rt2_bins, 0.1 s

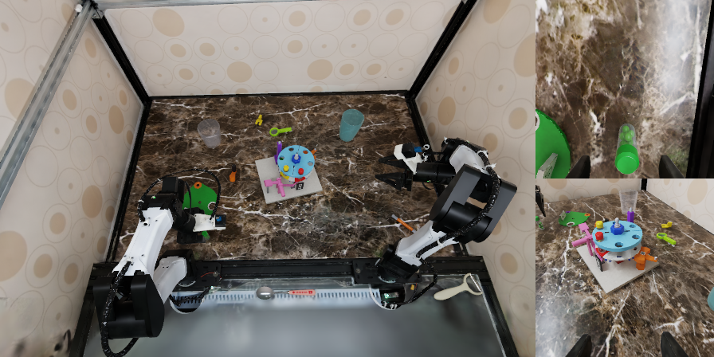R 272 -294 178, 35 86 -37, 93 -37 1, 55. L 123 263 60, 3 -27 -96, -100 -3 -2, 53. Camera -150 43 923, 47 1 -88, -2 -100 -2

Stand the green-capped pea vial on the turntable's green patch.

0 128 128 128 128 128 128 102 128 128 128 128 128 128 114
